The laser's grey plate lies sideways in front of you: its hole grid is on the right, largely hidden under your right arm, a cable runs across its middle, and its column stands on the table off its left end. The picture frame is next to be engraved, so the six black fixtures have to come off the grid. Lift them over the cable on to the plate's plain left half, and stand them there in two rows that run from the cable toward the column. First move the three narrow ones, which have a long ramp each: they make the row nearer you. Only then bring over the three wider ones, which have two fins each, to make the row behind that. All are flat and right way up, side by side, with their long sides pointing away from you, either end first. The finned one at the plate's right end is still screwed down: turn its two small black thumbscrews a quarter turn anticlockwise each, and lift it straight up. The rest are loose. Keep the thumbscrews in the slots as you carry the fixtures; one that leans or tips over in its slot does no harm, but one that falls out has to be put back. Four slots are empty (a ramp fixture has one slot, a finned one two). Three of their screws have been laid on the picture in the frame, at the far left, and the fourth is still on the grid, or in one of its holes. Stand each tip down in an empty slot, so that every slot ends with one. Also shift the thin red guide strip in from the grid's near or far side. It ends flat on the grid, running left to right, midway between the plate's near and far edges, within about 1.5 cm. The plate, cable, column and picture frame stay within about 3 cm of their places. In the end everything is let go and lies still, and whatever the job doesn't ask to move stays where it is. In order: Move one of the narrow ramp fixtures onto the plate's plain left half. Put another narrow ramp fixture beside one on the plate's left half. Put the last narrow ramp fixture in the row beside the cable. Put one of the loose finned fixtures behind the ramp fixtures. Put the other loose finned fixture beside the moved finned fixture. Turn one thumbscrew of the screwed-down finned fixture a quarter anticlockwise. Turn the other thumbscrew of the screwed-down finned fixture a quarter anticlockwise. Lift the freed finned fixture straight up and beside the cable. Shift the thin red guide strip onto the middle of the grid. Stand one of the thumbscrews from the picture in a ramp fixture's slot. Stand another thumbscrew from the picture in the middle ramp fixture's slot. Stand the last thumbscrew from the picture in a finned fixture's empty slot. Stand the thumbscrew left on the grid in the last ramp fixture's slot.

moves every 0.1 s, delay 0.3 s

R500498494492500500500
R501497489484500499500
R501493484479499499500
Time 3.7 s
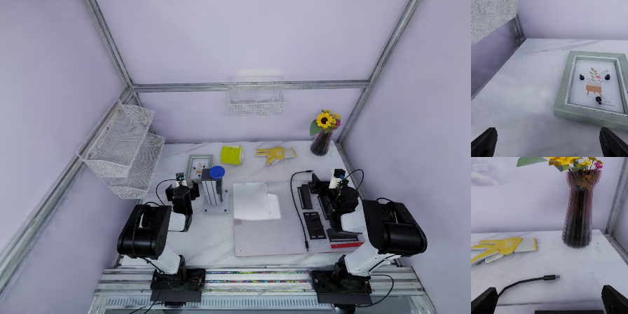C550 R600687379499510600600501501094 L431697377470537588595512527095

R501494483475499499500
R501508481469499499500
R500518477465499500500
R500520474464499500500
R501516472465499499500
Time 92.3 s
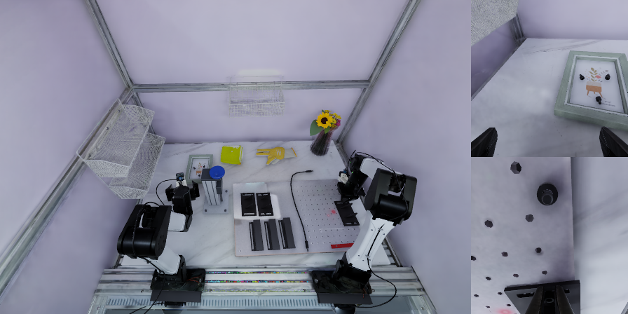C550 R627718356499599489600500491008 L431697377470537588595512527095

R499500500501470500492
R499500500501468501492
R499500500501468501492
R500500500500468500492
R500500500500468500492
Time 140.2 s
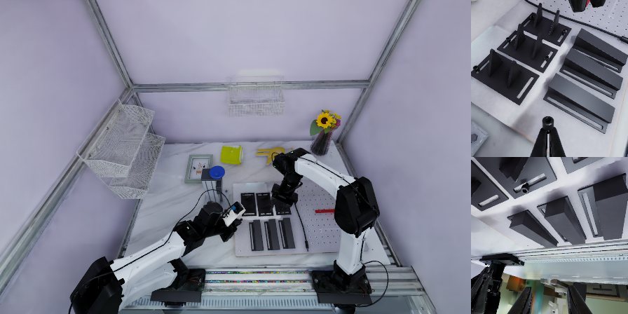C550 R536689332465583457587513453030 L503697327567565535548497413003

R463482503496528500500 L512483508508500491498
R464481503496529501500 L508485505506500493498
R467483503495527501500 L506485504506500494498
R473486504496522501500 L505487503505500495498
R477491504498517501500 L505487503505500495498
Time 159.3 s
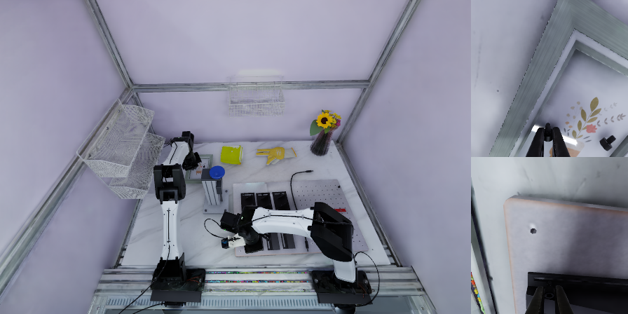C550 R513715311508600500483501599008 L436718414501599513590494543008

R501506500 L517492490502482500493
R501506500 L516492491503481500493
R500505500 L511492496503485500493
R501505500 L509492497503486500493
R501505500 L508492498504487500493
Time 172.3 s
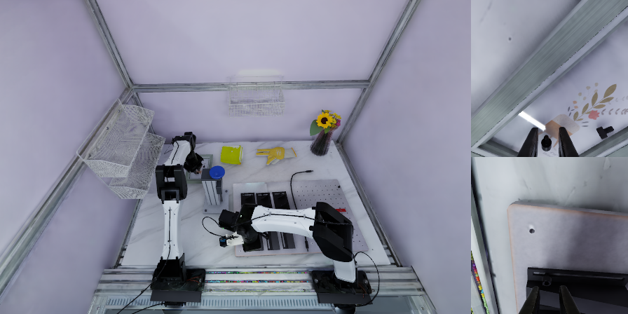C550 R512712312507600500483501599016 L441718408508600504570492571019

L499500500500500501481
L500500500500500501481
L500500500500499500494
hold
hold
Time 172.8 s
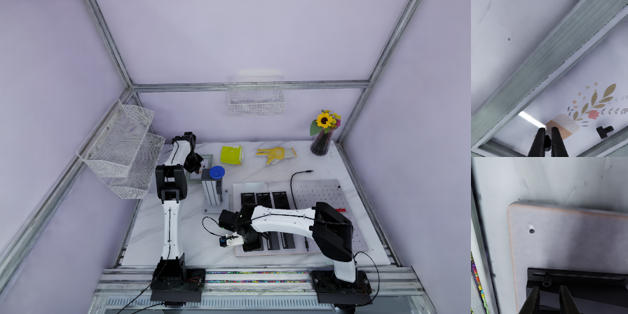C550 R512712312507600500483501599016 L441718408508600504571492570005

hold
R496489501501502503500 L500485499
R492479502502504506500 L499470499
R483477504504508511517 L499464488498500499498
R475478505506511516517 L499468476495500498498
R472480506507513520510 L498484457490501496498
R469481507508513522500 L497492449489501495498
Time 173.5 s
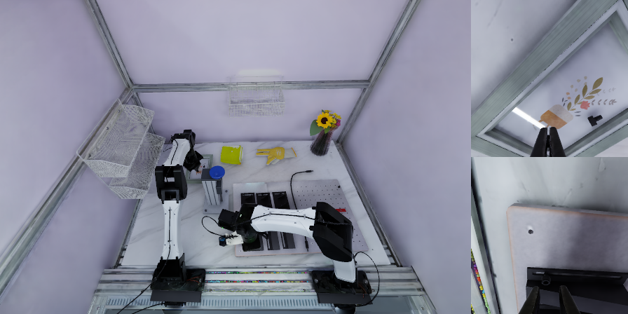C550 R511711312506600501486500599020 L441712409508600506571490570003

R472484507507513520500 L497497451490501495498
R473486507506512519500 L498498456493501494498
R472487507506512520500 L499499459494502494498
R473486508507512520500 L499500458494502494498
R471483509508513521500 L500500458494502494498
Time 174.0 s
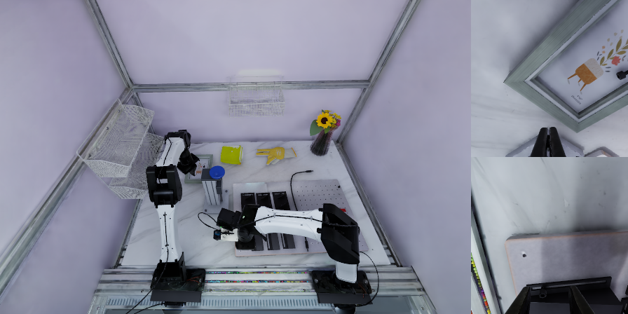C550 R503708313490599507500493600033 L439704394511599495570496571003

R469481509508513522500 L502500457494502493498
R469481510508513522500 L504500457494503493498
R470480510508513522500 L507500457493503493498
R469479511508513522500 L510501456493502493498
R469478511508513522500 L512501456493502493498
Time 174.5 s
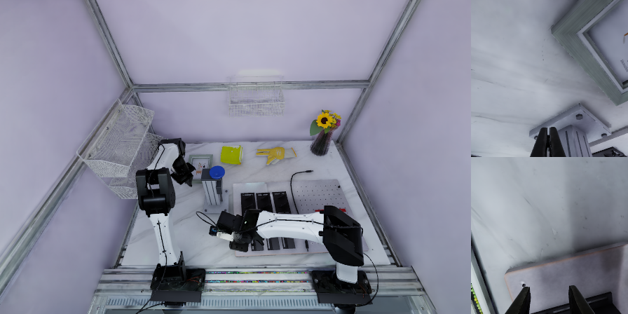C550 R495709315475595517517487598033 L438703374518597485571498571003

R469477511508513523500 L515501454492502493498
R469478511509513523500 L516501455492502493498
R470478511508513523500 L518501454491502493498
R469477512509513524500 L519501452491502493498
R469477513508514524500 L520501451490502492498
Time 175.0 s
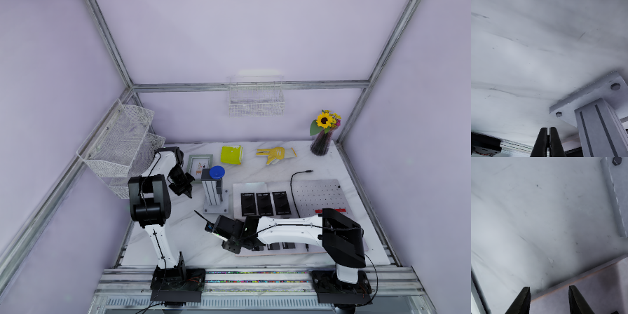C550 R487708316463589527532485593033 L442702358523595478572499570003

R471479512508514523500 L521500451490502492498
R468480513509515524500 L521504453490502493498
R466484513509517525500 L521508453490502493498
R473489512507514520500 L517508465491501495498
R474489513507515521500 L513509476493501496498
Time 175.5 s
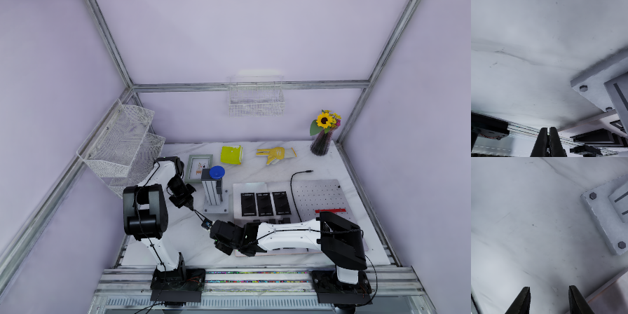C550 R477704318450576540548486587033 L447701342529591471572499569003

R473485514508515522500 L510510486495500497498
R476484513507513520500 L509510487496500497498
R477485512506511518500 L507507489496500498498
R479483514506509516500 L506504492497499498498
R478482515505509516500 L506503493497499498498
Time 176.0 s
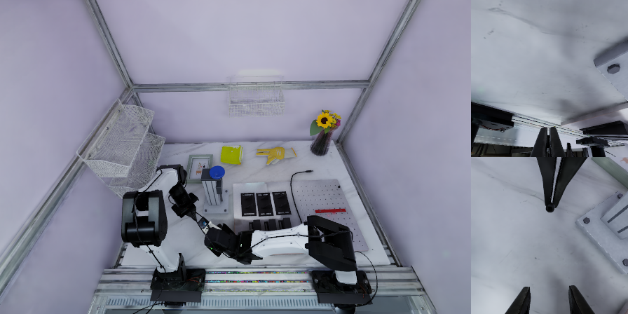C550 R469705320445564553562489578033 L450704334531588465574500568003

R479482513505507515500 L506503492497499498498
R482482511504506513500 L505503491496499498498
R484483510504505511500 L504502492496499499498
R485485510503504510500 L503501495
R485486510503503510500 L502500496
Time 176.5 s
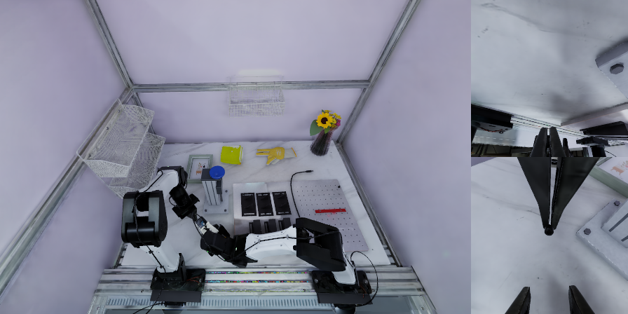C550 R465706323444558559568492573033 L451705333532588466574499568003

R487488510503503509500 L501500497
R490487509503503508500 L500500497
R491486509503503508500 L499500498
R493484509503503508500 L499500498
R493484508503503508500
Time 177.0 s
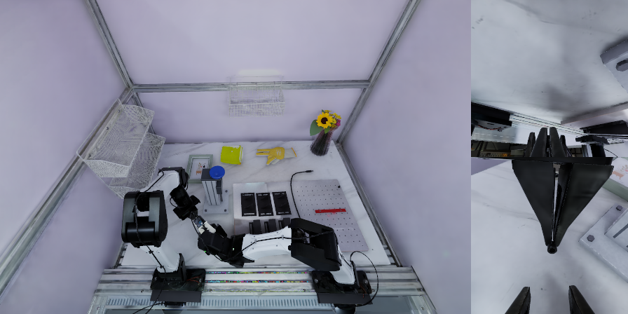C550 R462706324443556561570493571033 L452705332533587464573500568003

R493485508503502507500
R493485508502502507500
R494487507502502506500
R495490504502501505500
R498494503501501503500
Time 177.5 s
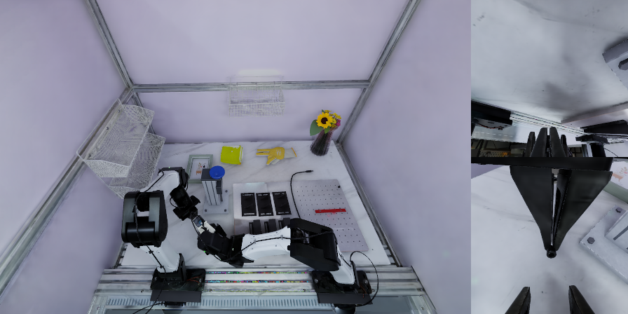C550 R461706325443554562570494571033 L452705332533587464573501568003

R500498502
hold
hold
hold
hold
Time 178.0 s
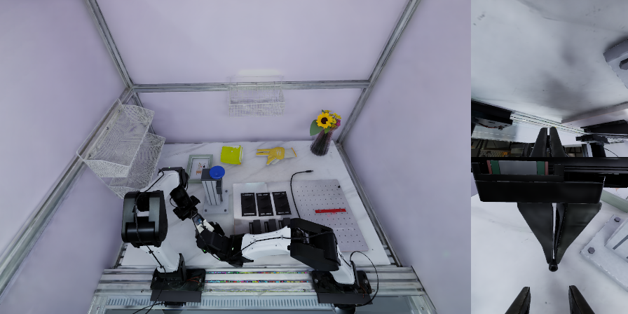C550 R459702326440550563571496570033 L452705332533587464573501568003

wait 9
R499498505500500499489
R498497510500500499489
R497496510500500500494
R493496509
R490498505
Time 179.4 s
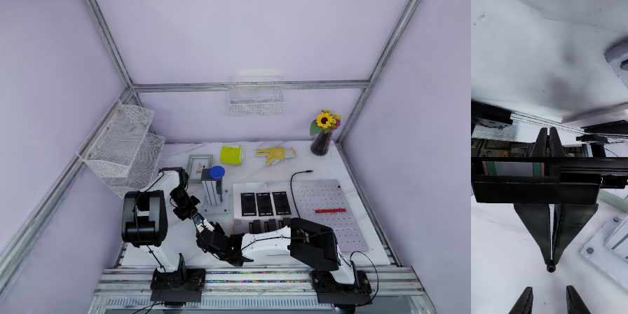C550 R460703327441550563572496570026 L452705331533587463573501568003

R488501504
R488504503
R490504503
R490503503
R489502504
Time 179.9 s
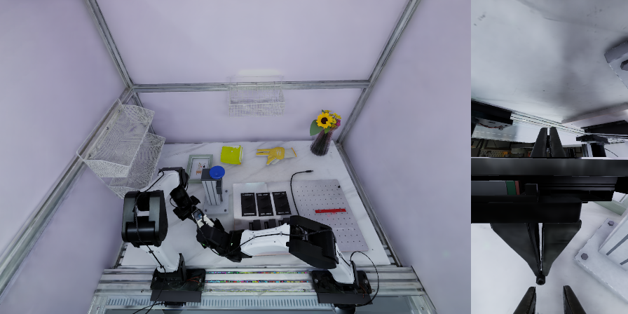C550 R459702330442550565573497568023 L452705331533587463573501568003

R490500503
R492500502
R493499501
R493499501
R493499501
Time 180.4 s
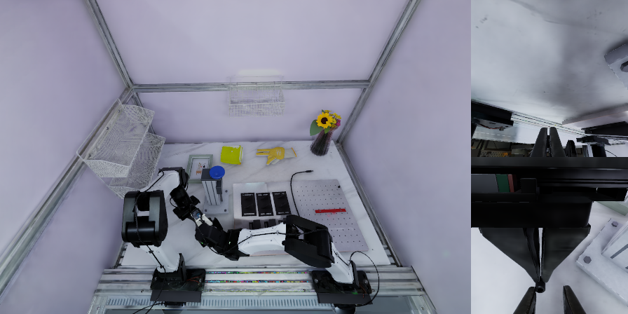C550 R458704332442550564573496568023 L452705332532587463573501568003

R493499501
R494499501 L502499499
R495499500 L503499498
R496498499 L503498498
R497498499 L503498497
R497498499 L504498497
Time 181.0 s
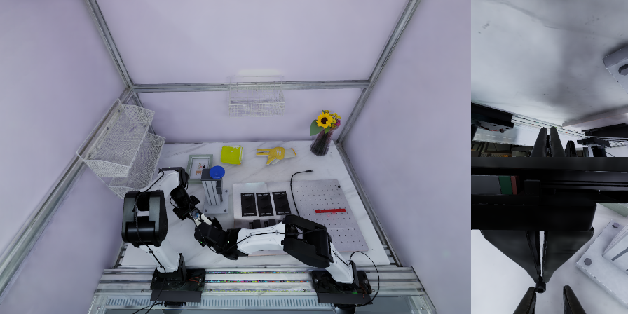C550 R457704332442550564573495569023 L451706332531588464573501568003

R498498499 L504498497
R498498499 L504498497
R498498499 L503498497
R498498499 L503498497
R498498499 L503498497
R498498499 L503498497
R499497497500499501506 L503498497
R500496494500499501506 L503498498
R501495492 L503498498
R502494490 L504498497
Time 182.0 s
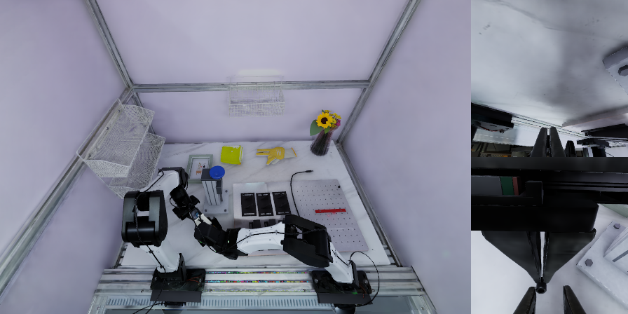C550 R457704332442550564572495569024 L451706332531588464573501568003

R503494488 L504498497
R504493487 L504498498
R504493487 L504498498
R505494489
R509495494 L493505506503502504498
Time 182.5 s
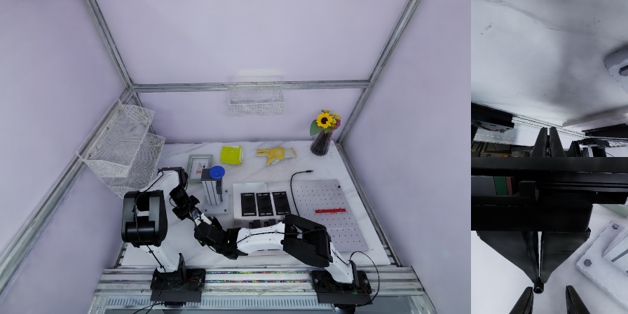C550 R456704332442550564572495569028 L451705332532587464573501568003

R511496497 L491506507504502505498
R511496497 L491506507504502505498
R511496497 L492506507504502505498
R509494497 L493505506504501504498
R505490499 L496503504502501503498
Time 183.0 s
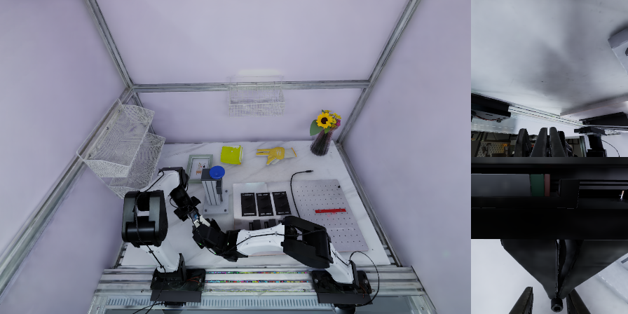C550 R455704330439550562570497571028 L454704330536585461572500569003

R504492500 L498502502
R504498502
R504503502
R503506501
R502505500
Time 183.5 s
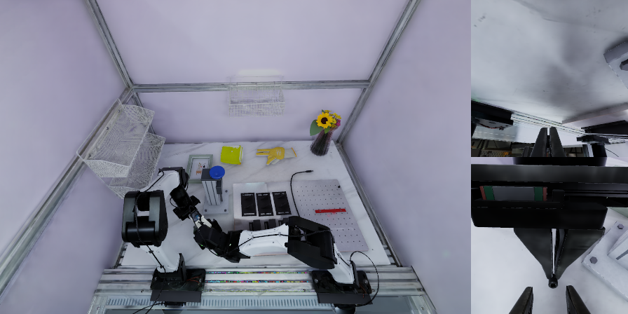C550 R457701329439549563571497570028 L452705332532587463573501568003

R501503500
R500502500
hold
hold
hold
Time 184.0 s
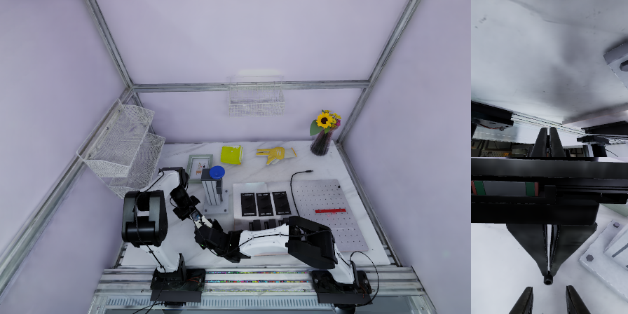C550 R458702329441550563572496570028 L452705332532587463574501568003

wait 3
R499502502500500500494
R499502504500500500494
R498503505
R496505507
R495505507
R493506507
R491507509
R491509508
R493510507
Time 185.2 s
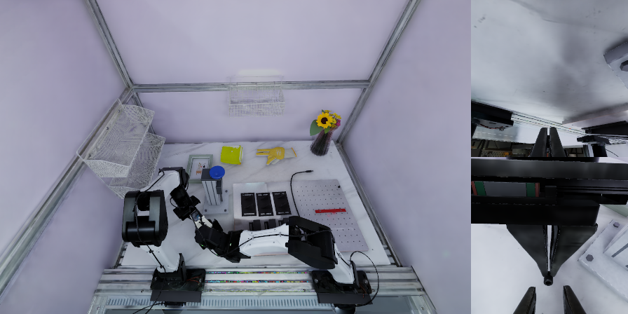C550 R457702329441550563572496570023 L452705332532587463574501568003

R495510504
R495509503
R495508503
R495508503
R496507503
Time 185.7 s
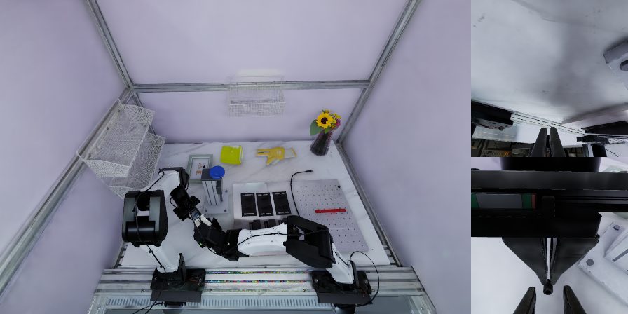C550 R456702331441549564572497569023 L452705332533587463573501568003

R498504502
hold
R498498500
R498498500
R499498500
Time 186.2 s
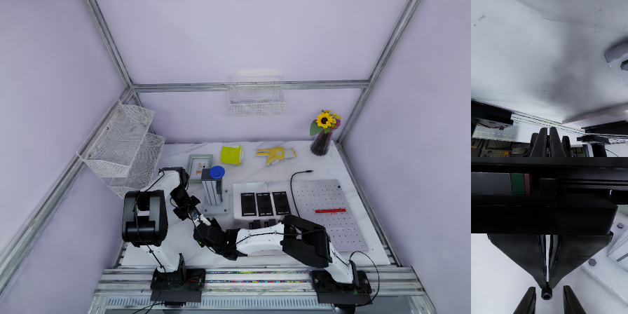C550 R456705332441551563572496570023 L452705331533587463573501568003

hold
hold
hold
R500500497
R500499494
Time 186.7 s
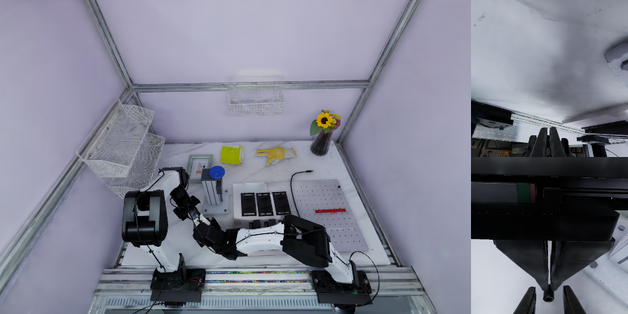C550 R455704332441550563571496570023 L452705331533587463573501568003

R501500494
R501500496
R500500497
R500501497
R500500497
R500500497
R500500497
R500500497
R500500497
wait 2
R502501501
R502501502
R502501501
R502501501
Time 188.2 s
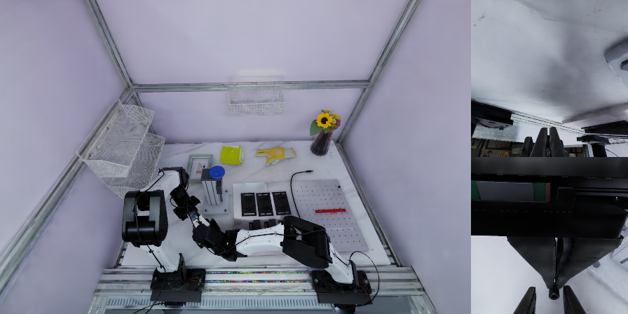C550 R455704331440550563571496570023 L452705332533587463573501568003

R501502501
hold
R501501500500500500476
R501501500500500500476
R500501500499500500492
R499501499499499500492
R499501499499499500492
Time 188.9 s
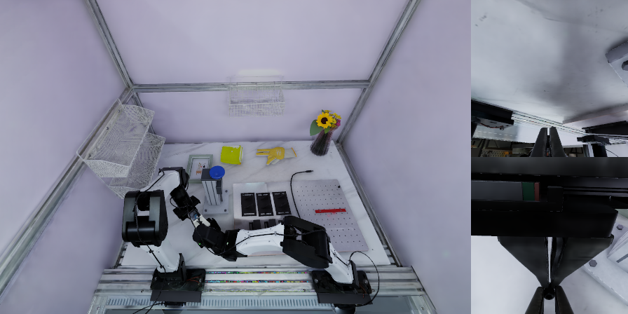C550 R455704331441550564572496569008 L452705331532587463574502568003

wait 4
L500500501501500499514
L500500501501500499513
L500500501501500499510
hold
L498500500
R500498501
R503496498 L496502502
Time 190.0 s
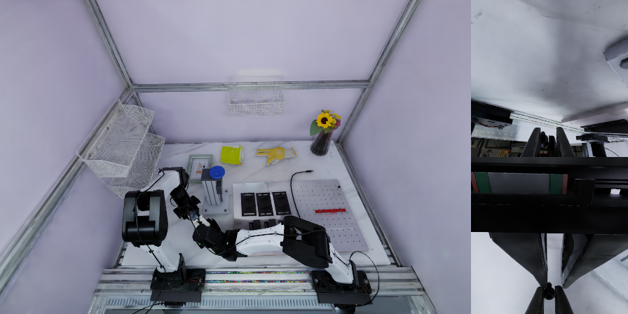C550 R455704330441551562571497570008 L452705331534587463573501568015

R506494496 L494504505
R519494491499498496492 L490493512502502501500
R531493487498494492492 L487483519503504502500
R540491485497490488492 L482483529506509503500
R538483486496487488492 L480490531507513504500
R529482490497488491492 L481499522504512504500
R530489492497488489492 L480505523504513505500
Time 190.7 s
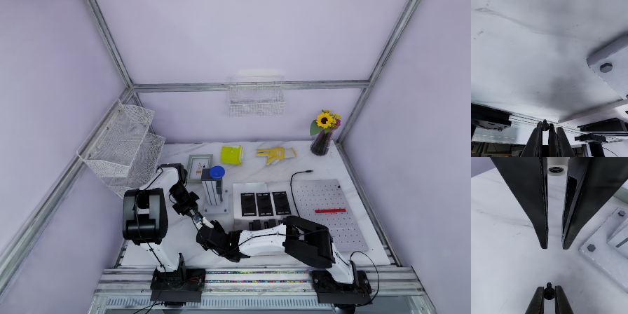C550 R461708328443556560569493572008 L451702337533588467574497567015

R533497491496487487492 L479506528506514506500
R534500489496487486492 L479507532507515506500
R535498489496487486492 L479508536509516506500
R536496488496486486492 L479509539510516506500
R535496488496487486492 L480508538510515505500
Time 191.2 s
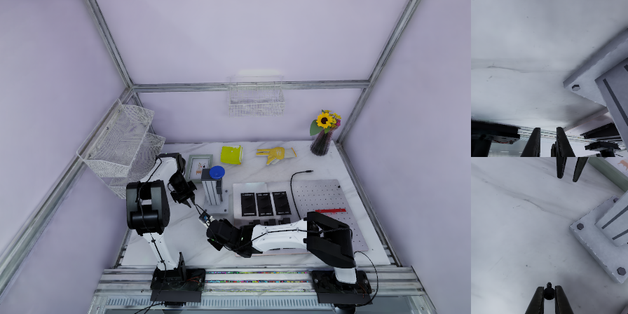C550 R473705325445569548557489581008 L445701352525593472584494553015

R537498488496486486492 L485508541511516506500
R539499488496485485492 L490508543512516506500
R538500488496486486492 L493507542511515506500
R538499487495486486492 L498507544512516506500
R538499486495486485492 L504507545512517506500
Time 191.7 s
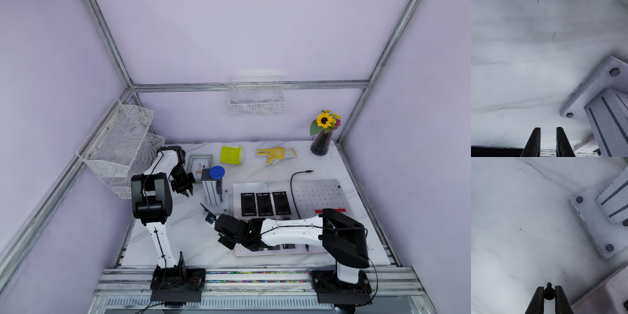C550 R482705323450578538545486588008 L441703365517596479592492538015

R538500486495486486492 L506507544512516506500
R540500486495486485492 L507507546512516506500
R541499486495485485492 L506507548512516506500
R540499486495486486492 L505507546512516506500
R541499486494485486492 L506507547512516506500
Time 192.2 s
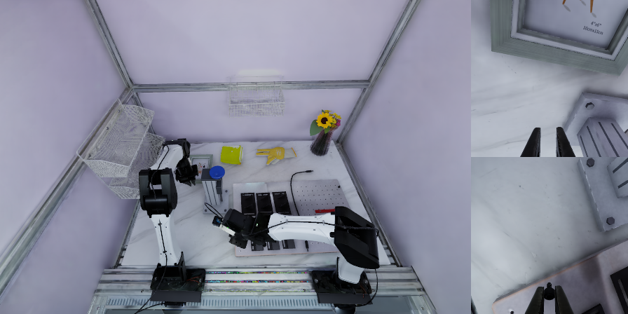C550 R495706320461588526529485595008 L443705382510599491598492518015

R542500485494485485492 L507507547513516506500
R541500485494486485492 L506506546512515506500
R542500484494486485492 L507506546512516506500
R542499484493485485492 L507506549513516506500
R541497486494486486492 L507506547513516506500
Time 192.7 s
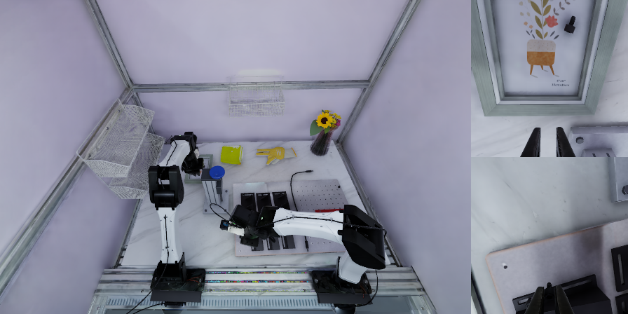C550 R507707318474595516513487598008 L447707399505600503600495499015

R542497485493485486492 L507509543512515506500
R541497485493486486492 L506511537510513506500
R539497485493486487492 L505512534509511505500
R531497487495489490492 L503509525508508504500
R528499487495491492492 L502508518506505503500
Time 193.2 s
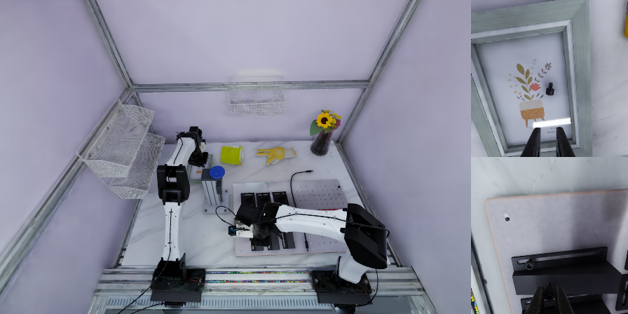C550 R518708316488599508498492600008 L450709414503599515598500482015

R525501488496492493492 L501506514505504503500
R525502489496493493492 L501508513505503503500
R524502489496494493492 L501509513504502503500
R522501490496495494492 L502509512504502502500
R520503491497495494492 L502509510503502502500
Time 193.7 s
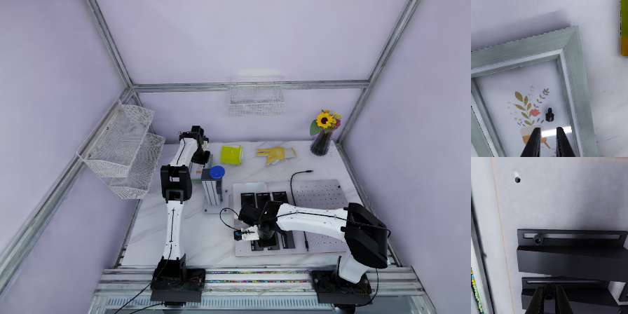C550 R523709314496600504489496599008 L451711418502598518597502476015

R519505492497496495492 L501506510504502502500
R517506492497497495492 L501505510504501502500
R516505493497497496492 L501505509503501502500
R513503494498498497492 L501505508503501502500
R512502494498498497492 L501506506
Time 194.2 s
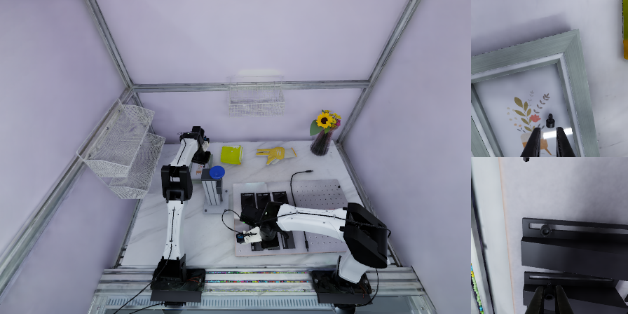C550 R527711313500600501485499599008 L451712419502598519597503475015

R512501493498498497492 L501504505
R512501493498498497492 L500503502
R512501493498498497492 L499502500
R510500494498498497492 L499502499
R507497496 L499502498
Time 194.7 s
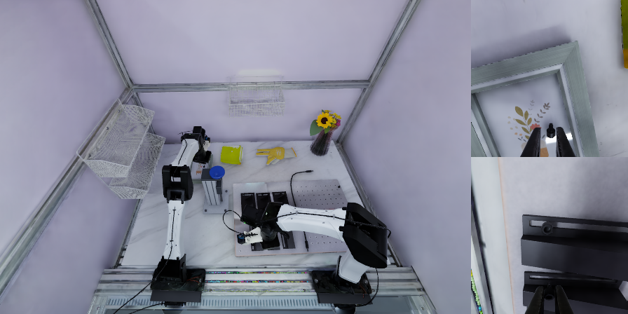C550 R527712313500600501485499599008 L451712421501597522596505474015

R504496498
R502497498
R501498499
hold
hold
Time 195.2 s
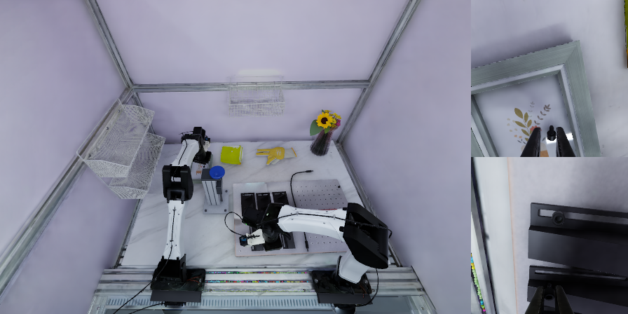C550 R530712312503600500483501598008 L451713421500598522596505474015

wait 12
R499503501 L501502502
R499506501 L502504503
R499507501 L503505503
R499510500 L502507503
R501513499 L502508503
R502513499 L502509503
